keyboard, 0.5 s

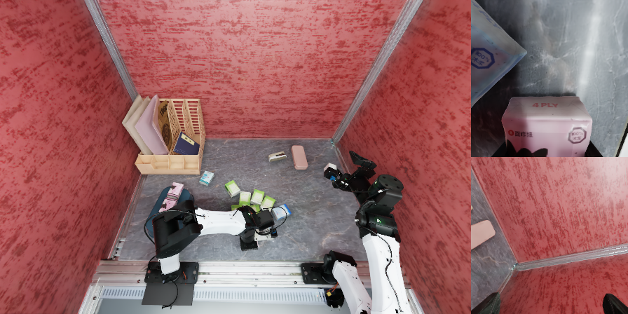R 393 539 418, -6 11 99, 29 -95 12, 82. L 60 859 235, 11 99 0, 9 -1 -100, 45. Camera 879, 0 77 63, 100 0 0

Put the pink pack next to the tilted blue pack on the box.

L> a46 r46 w24 q10 x7
